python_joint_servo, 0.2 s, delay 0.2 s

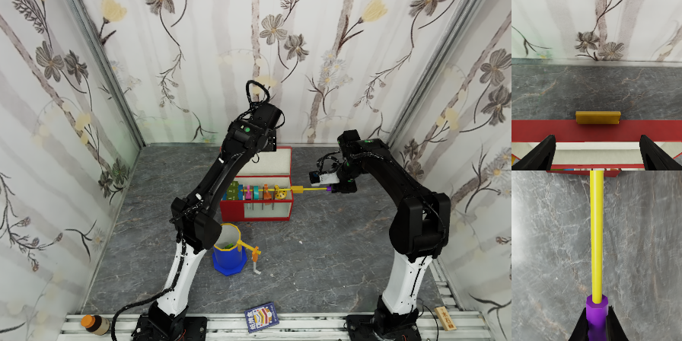R joints 9 113 101 -68 -6 -82, 413 -218 135, 15 13 -98, 99 2 16, 15. L joints -32 132 150 -68 -20 -26, 509 61 271, 70 0 -72, 1 -100 2, 82. Camera -123 75 891, 63 -2 -77, -1 -100 1
right.servo_j([0.165, 1.971, 1.769, -1.182, -0.104, -1.432])
right.gripper.move(0.015)
left.servo_j([-0.559, 2.305, 2.618, -1.194, -0.356, -0.457])
left.gripper.move(0.082)

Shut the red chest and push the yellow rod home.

right.gripper.move(0.001)
left.servo_j([-0.557, 2.209, 2.309, -0.894, -0.411, -0.412])
left.gripper.move(0.083)
